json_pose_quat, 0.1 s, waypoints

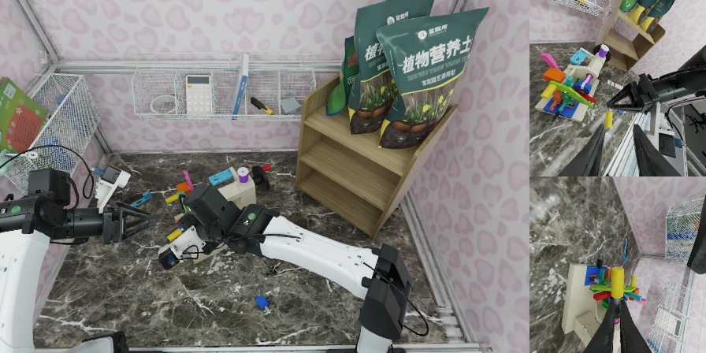R 251 131 251, 40 65 -64, 47 46 75, 7. L 229 199 323, 33 -83 -44, -65 -54 54, 35. Camera -122 -55 879, 64 0 -77, -1 -100 -1
{"right": {"position": [0.251, 0.131, 0.251], "rotation": [0.080, 0.316, 0.850, 0.414], "gripper": 0.007}, "left": {"position": [0.229, 0.199, 0.323], "rotation": [0.420, 0.816, -0.230, 0.323], "gripper": 0.035}}

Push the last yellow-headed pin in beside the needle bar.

{"right": {"position": [0.260, 0.128, 0.290], "rotation": [0.095, 0.323, 0.821, 0.461], "gripper": 0.000}, "left": {"position": [0.230, 0.200, 0.323], "gripper": 0.034}}
